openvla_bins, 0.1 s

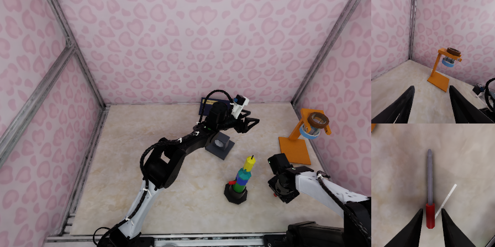R 406 294 854, 27 48 83, 51 66 -55, 35. L 287 -27 863, 96 -17 22, 28 54 -79, 65. Camera 871, 0 -63 -78

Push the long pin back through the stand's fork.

128 128 128 128 128 128 94 128 128 128 128 128 128 180
